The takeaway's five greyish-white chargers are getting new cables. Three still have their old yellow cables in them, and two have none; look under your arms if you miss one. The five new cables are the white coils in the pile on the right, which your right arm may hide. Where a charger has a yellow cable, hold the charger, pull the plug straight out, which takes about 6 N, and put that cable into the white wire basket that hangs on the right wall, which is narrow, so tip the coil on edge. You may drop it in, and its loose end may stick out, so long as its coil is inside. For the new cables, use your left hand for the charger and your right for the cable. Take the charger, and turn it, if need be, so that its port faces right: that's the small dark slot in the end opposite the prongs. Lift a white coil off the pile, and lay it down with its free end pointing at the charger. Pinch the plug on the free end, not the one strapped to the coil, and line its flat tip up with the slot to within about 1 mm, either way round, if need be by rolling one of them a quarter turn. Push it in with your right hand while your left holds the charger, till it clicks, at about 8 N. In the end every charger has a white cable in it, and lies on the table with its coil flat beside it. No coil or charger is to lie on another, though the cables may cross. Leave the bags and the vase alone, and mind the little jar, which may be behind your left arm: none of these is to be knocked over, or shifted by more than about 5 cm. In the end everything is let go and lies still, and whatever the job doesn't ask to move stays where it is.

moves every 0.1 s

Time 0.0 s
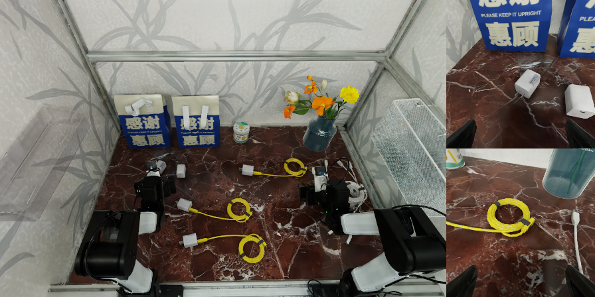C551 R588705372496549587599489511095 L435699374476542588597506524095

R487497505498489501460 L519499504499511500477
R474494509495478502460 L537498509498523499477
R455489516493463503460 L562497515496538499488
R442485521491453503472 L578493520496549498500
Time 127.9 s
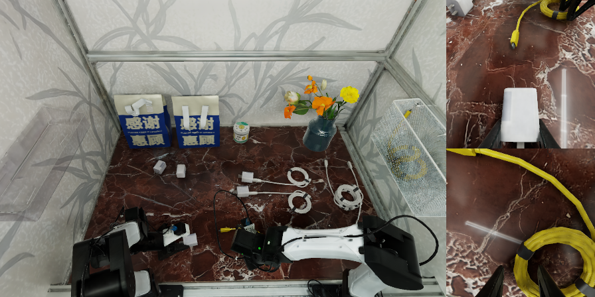C551 R525716305493597522593499536037 L469714315578559520525499403035

R501506500
R500504500
hold
hold
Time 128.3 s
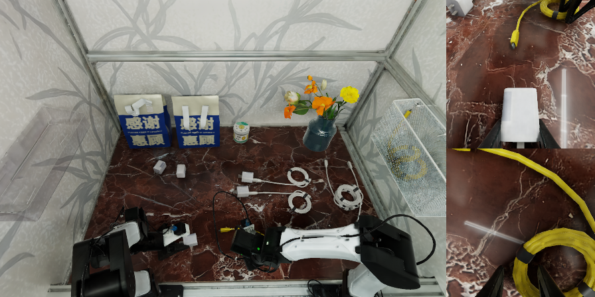C551 R526717305493597522593499536037 L469714315578559520525499403035

R500501500500500500462
R500501500500500500462
R501501499500500500483
R501501498499500500484
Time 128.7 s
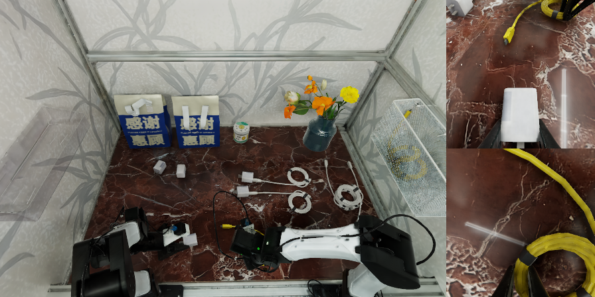C551 R525717306492597523593499536016 L469714315578559520525499403035

R502501498499500499484
R502501498499500499484
R502501499
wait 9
R501487499
R501472500
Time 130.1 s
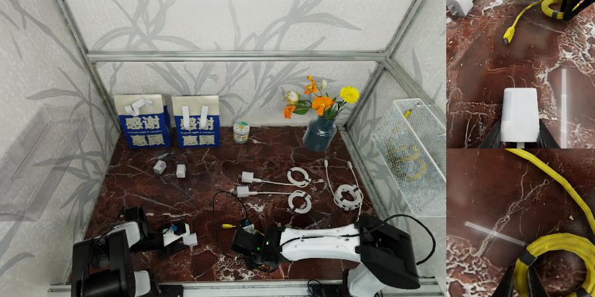C551 R526717305493597522593498536016 L469714315578559520525499403035

R510452510504505498490
R515432523510510499490
R522417536517515499490
R533414544521519496490
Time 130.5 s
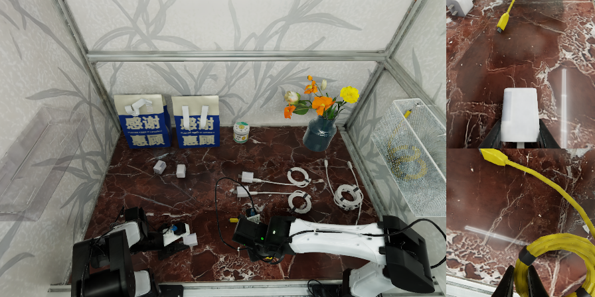C551 R529701310497596526596496527016 L469714315578559520525499403035

R545418546523521493490
R554421545523522491490
R562422542525523490490
R565421540526523490490
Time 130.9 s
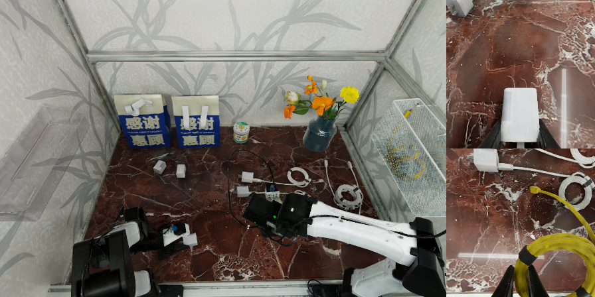C551 R542681323511590542599486504016 L469714315578559520525499403035

R569422537527524490490
R572423536527524490490
R574423534528524489490
R575423532528524489490
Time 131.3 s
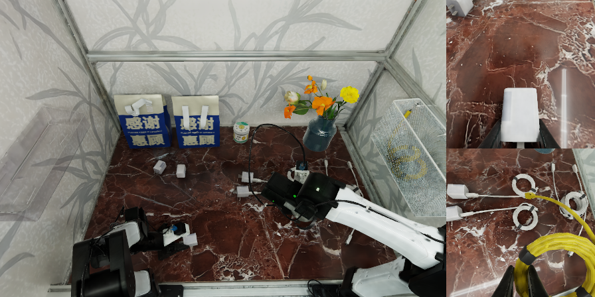C551 R561663334531579553595479476016 L469714315578559520525499403035

R576423530528523489490
R577423528529523488490
R577423526529523488490
R576422524529522487490
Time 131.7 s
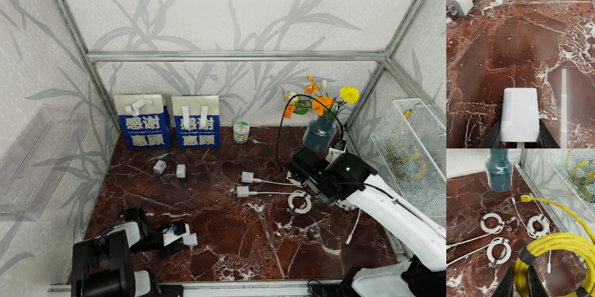C551 R583646343551564557583480447016 L469714315578559520525499403035

R576422524528522486490
R574421523528522486490
R572421522528522486490
R571421521528521486490
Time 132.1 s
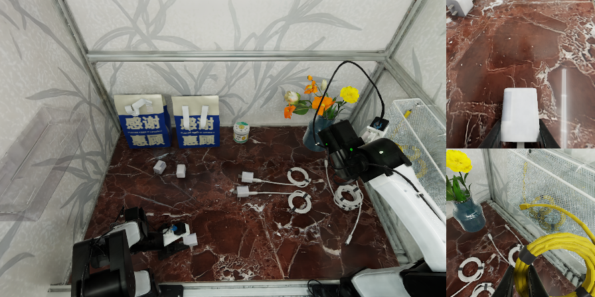C551 R606631351571547553565485426016 L469714315578559520525499403035

R572427516526522485490
R573431513524523485490
R574440505521523484490
R575449501518523484490
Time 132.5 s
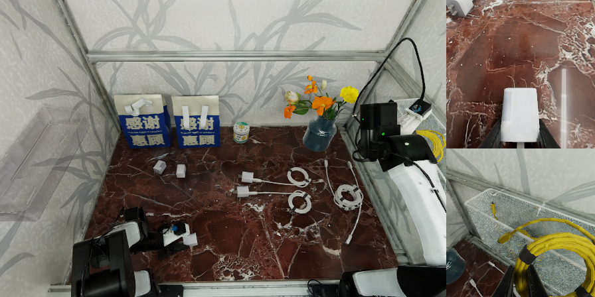C551 R630619356586531540545492411016 L469714315578559520525499403035

R573460496515522485490
R570468493512522486490
R556482493510518490490
R546496492507515493490
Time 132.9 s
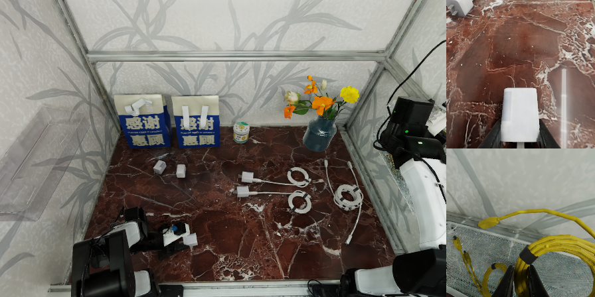C551 R652618355595521523525493403016 L469714315578559520525499403035

R524503495506508496490
R510500496507504498490
R504493496507502498490
R501493495505501499490
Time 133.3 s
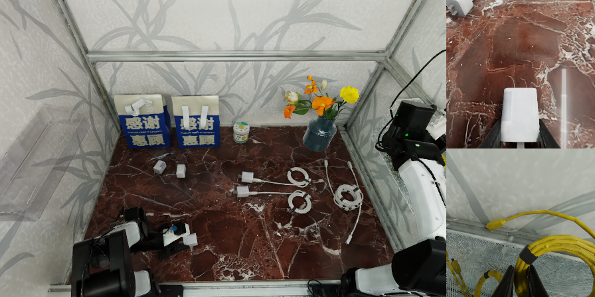C551 R655621356596520520521496402016 L469714315578559520525499403035

R501493494503501499530
R501493494502501499530
R501493494502501499524
R501493494
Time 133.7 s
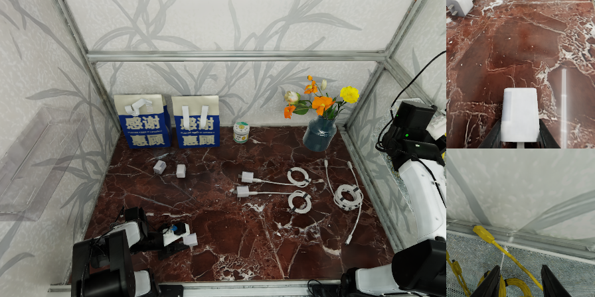C551 R656621356596520520521497402045 L469714315578559520525499403035

R500493494
R500494495
R500494495
R500494496
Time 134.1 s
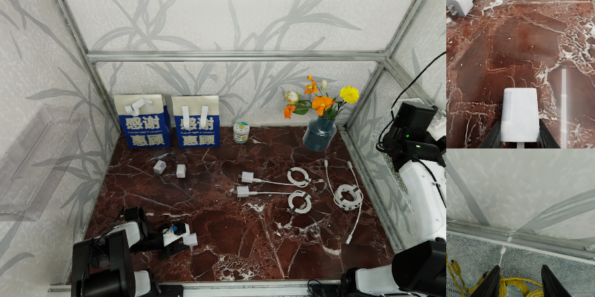C551 R656621355596520520521497402045 L469714315578559520525499403035

R500494497
R500494498
R500495498
R500496499
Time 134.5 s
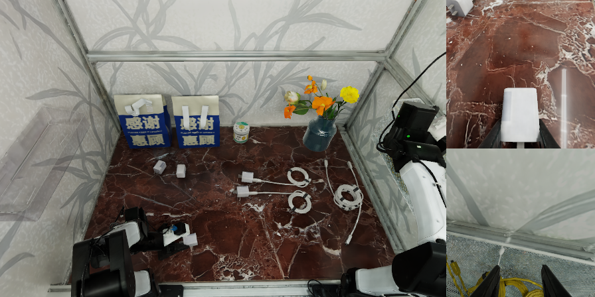C551 R656620355596519519520497402045 L469714315578559520525499403035

R500496499
R500496499
R500497500
R500497500
R500497500
R500497500
R500497501
R500498501
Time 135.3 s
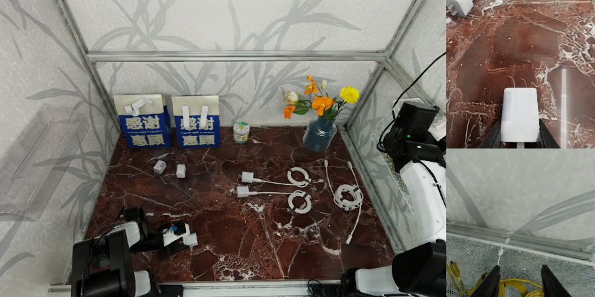C551 R656620354596519519520497402045 L469714315578559520525499403035

R500498500
hold
hold
R481496503500491501493
R461494507499481502493
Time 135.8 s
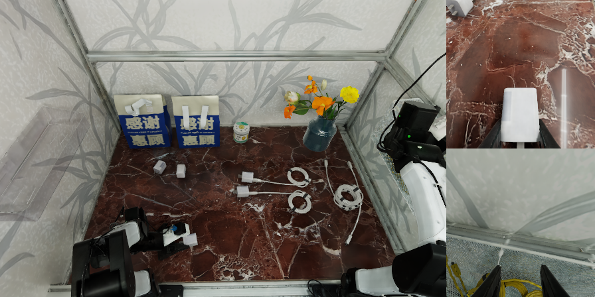C551 R654618354596518522522499403041 L469714315578559520525499403035

R437495510497469505495
R422502513494460506500
R424532516483455510500
R429560518474453511500
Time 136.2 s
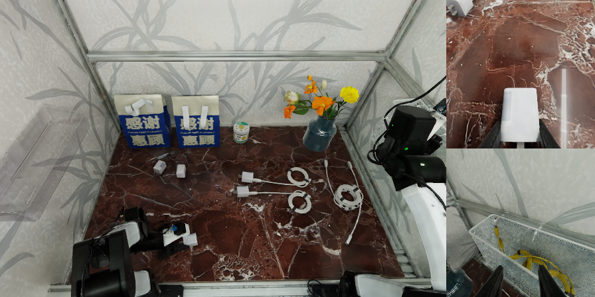C551 R632613355580521556557502418038 L469714315578559520525499403035

R444588518465456512500
R453605516461458512500
R462610511460460513500
R467609507461461514500
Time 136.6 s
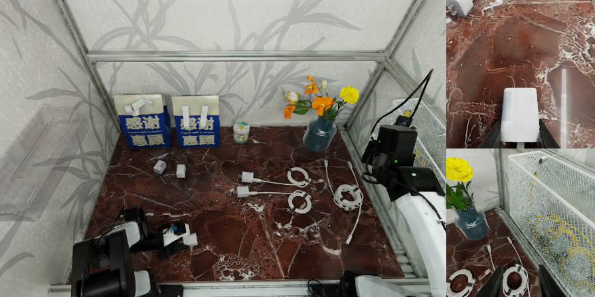C551 R621639359553550568583486446038 L469714315578559520525499403035

R471605504463462515500
R471605504463461515500
R476607502462460516500
R480606499462460516500
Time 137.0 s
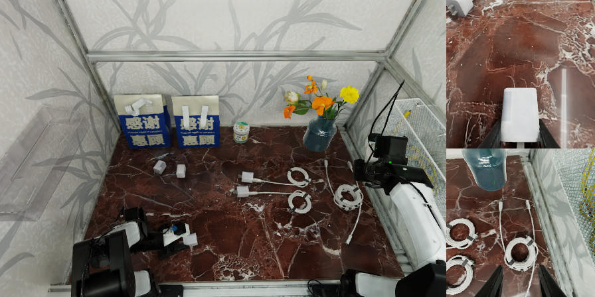C551 R618668360525578557597484480038 L469714315578559520525499403035

R483598496466462516500
R482591493470465515500
R482572491479473513500
R482555490486481510500
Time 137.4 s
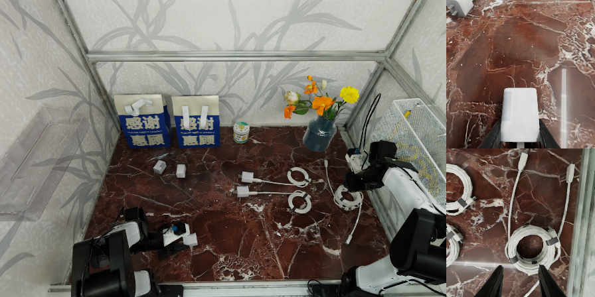C551 R618692361504593536599492511038 L469714315578559520525499403035

R484534490493488508500
R487521493496493507500
R489515493496496506500
R490515492496497506500
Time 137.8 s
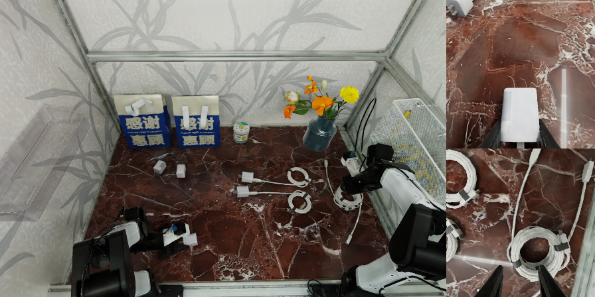C551 R617695361501593536598493517038 L469714315578559520525499403035

R490515491495498506500
R490515491495498506500
R491514491495499506500
R494510493496499504500
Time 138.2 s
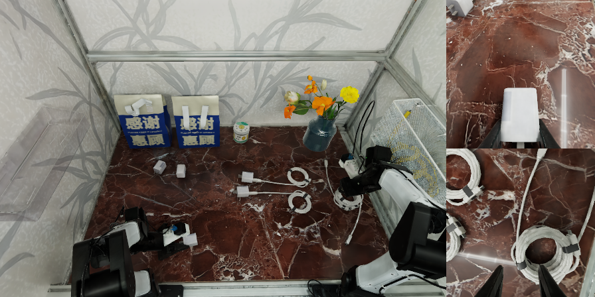C551 R615698359497594534598497518038 L469714315578559520525499403035

R496506495497500503500
R498502497
R499501498
hold
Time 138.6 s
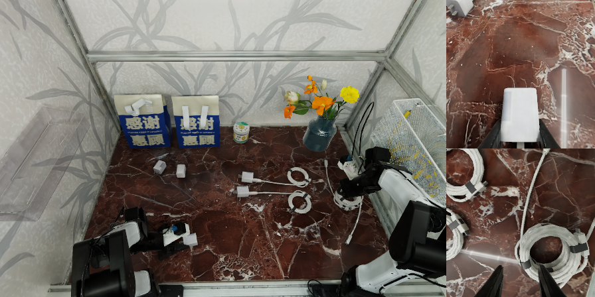C551 R614699358494595532598499519038 L469714315578559520525499403035

hold
hold
hold
R503511502500502500500
R504523503501503500500
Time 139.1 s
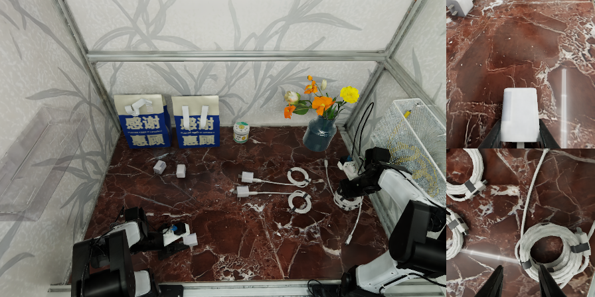C551 R614701358494595531598500519038 L469714315578559520525499403035

R504528503
R504525505
R504513509504502499500
R504507510505502498500
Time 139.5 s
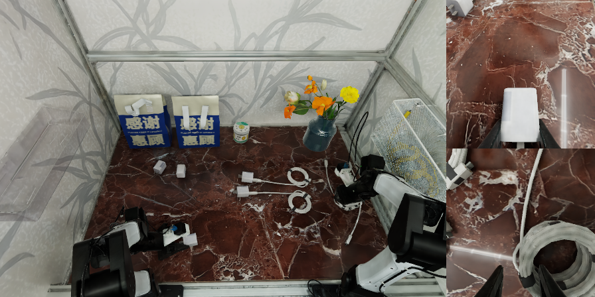C551 R614709357494595529598501518038 L469714315578559520525499403035

R503503508504501498500
R503501506503501499500
R502500505
R502500504
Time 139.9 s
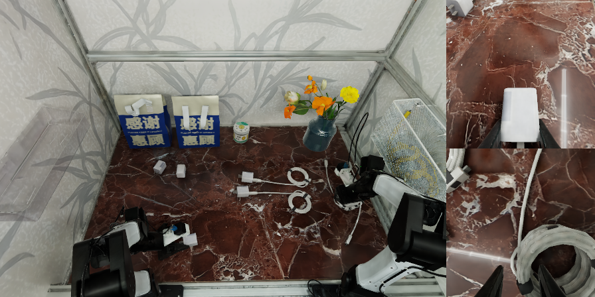C551 R615710358494595531598500517038 L469714315578559520525499403035

R502500504
R501500504
R501500503
hold
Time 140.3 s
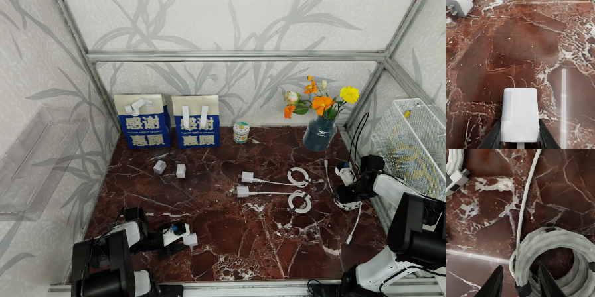C551 R615710359495595532599500517038 L469714315578559520525499403035

hold
hold
hold
hold
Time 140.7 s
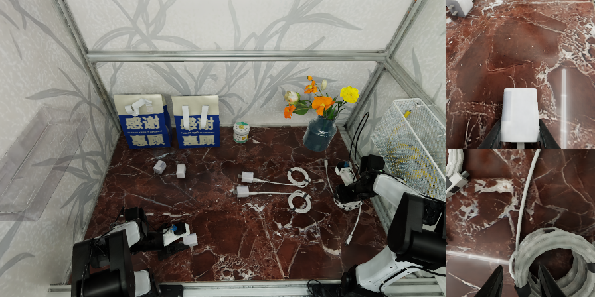C551 R615710359495594532599500517038 L469714315578559520525499403035

R500500499499500500461
R500500499499500500461
R500500499499500500484
R500500499500500500485
R500500499500500500485
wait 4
R500489499
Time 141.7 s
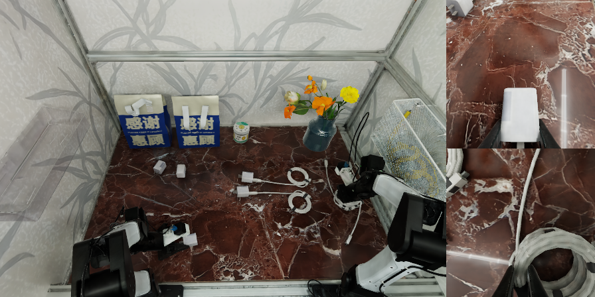C551 R615710359495594532599500516015 L469714315578559520525499403035

R500478499
R496459496500502499490
R492442495502504499490
R484424489503509498490
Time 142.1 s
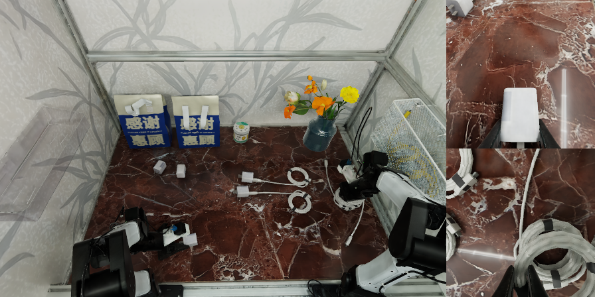C551 R614701357495595530599501514015 L469714315578559520525499403035

R474417481503512498490
R460424472501523499490
R452434465499534500490
R444453462498547501490
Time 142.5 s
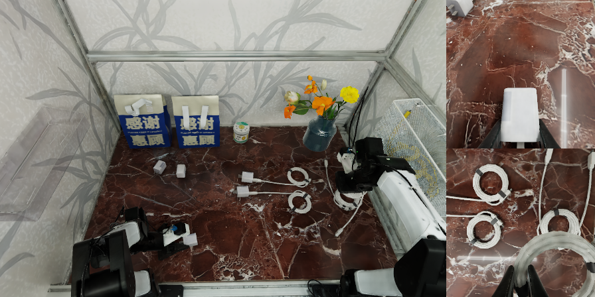C551 R598678351502594534600499498015 L469714315578559520525499403035

R444467463498558501490
R447483465499566499490
R451492467501571498490
R467518473502567496490
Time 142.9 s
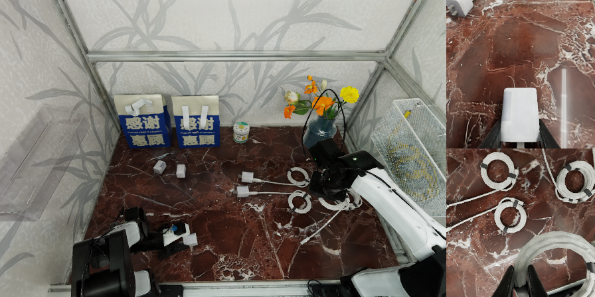C551 R578675342515596524589498454015 L469714315578559520525499403035

R480539475503562496490
R508551481505546496490
R531555489506531496490
R541545501509517498490 L500487500
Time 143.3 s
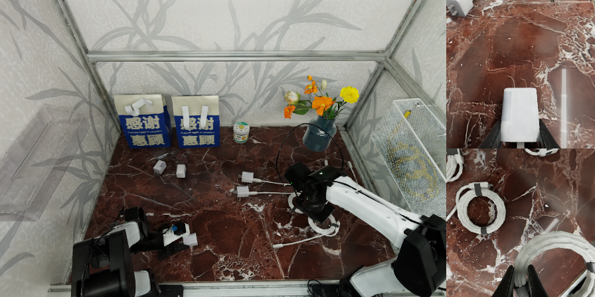C551 R579694332528595509562489423016 L469714315578559520525499403035

R540534510512508500490 L501474500
R536528513512502500490 L519467502500504500490
R535527514510498499490 L538469501498507499490
R533523513508496499490 L560481500494510498490
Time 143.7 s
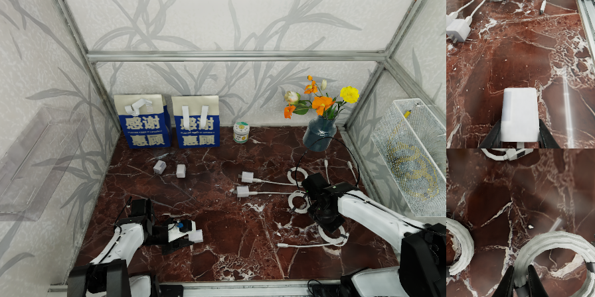C551 R592708330528595510555493417016 L477704314580559513513504401035

R533519513508495498490 L568490508493507499490
R528512513508494498490 L571496518495505500490
R524508512507494499490 L572497529499502501490
R515506512506494499490 L573494536503501500490
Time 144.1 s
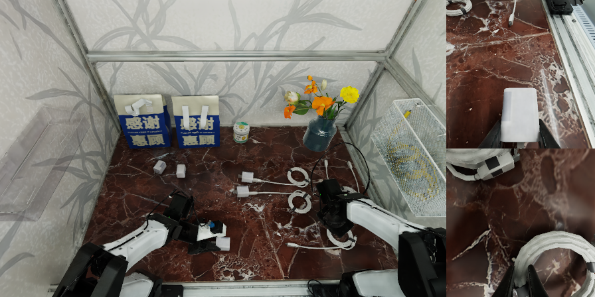C551 R601715330528595512555495416016 L500704310580560491494492400035

R508506512505495499490 L575492539507501499490
R503502510505495499490 L575491537508502498490
R501500509504496499490 L574493533508504497490
R501498506502497499523 L573495530507504497490
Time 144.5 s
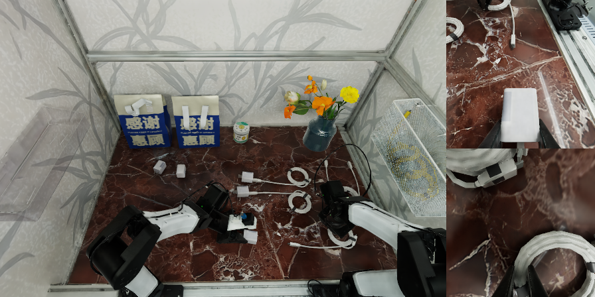C551 R602716332528595516557497418017 L523704316578560483484493402035

R501497505502497498523 L572497527507505497490
R501497504501498498519 L559504523506504497490
R501497504 L547511520506503497490
R502484503 L526518516505500498490
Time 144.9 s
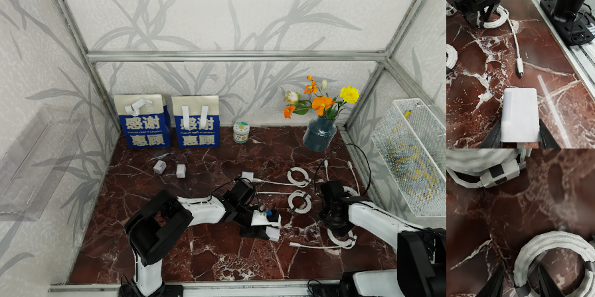C551 R602716332528595516558497418037 L540707319576560476475494403035

R502471503 L515520514505498498490
R497461501505488498491 L509514513506497498490
R491458497507477497491 L509509513507497497490
R484467488509462495494 L507506512506497497490
